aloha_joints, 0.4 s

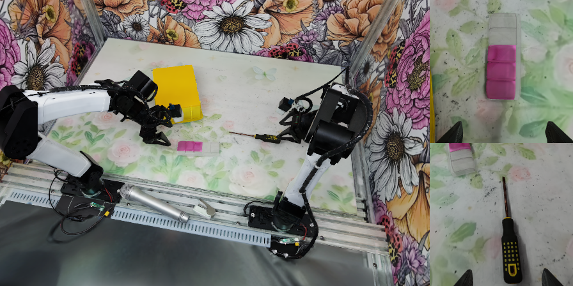R joints -18 101 66 -67 -44 -106, 286 -274 89, 7 71 -70, 99 -12 -1, 61. L joints -31 73 43 -37 26 43, 197 98 91, 8 -56 -82, -99 -17 1, 76. Camera -314 -138 852, 55 8 -83, 18 -98 2
[-0.545, 1.268, 0.757, -0.641, 0.448, 0.759, 0.80, -0.311, 1.764, 1.144, -1.163, -0.767, -1.842, 0.64]

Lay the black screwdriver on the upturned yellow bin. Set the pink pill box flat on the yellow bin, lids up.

[-0.633, 1.441, 0.675, -0.361, 0.421, 0.696, 0.79, -0.217, 1.852, 1.065, -0.957, -0.767, -1.786, 0.64]
